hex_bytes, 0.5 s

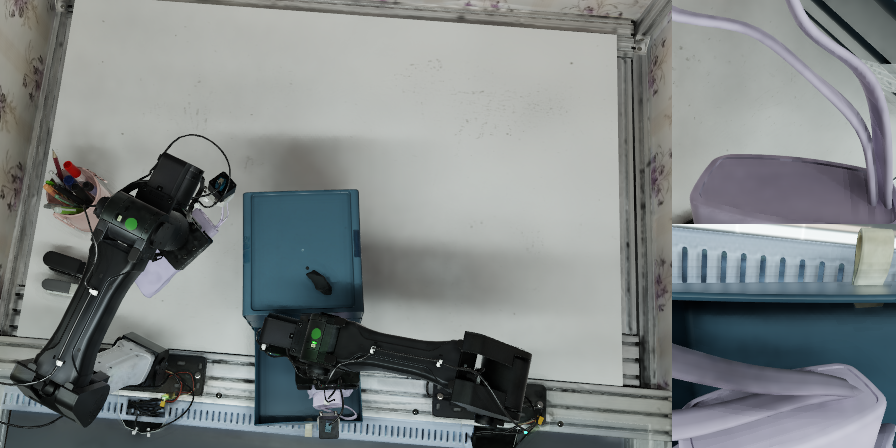R -13 1378 93, -1 98 -22, -100 -1 -2, 47. L -232 1216 307, 10 98 18, 67 6 -74, 48. Camera 1455, 0 97 26, 100 0 0

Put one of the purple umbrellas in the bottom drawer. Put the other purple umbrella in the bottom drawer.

7C67FB8D1803626815F7B800800800800800800F7E
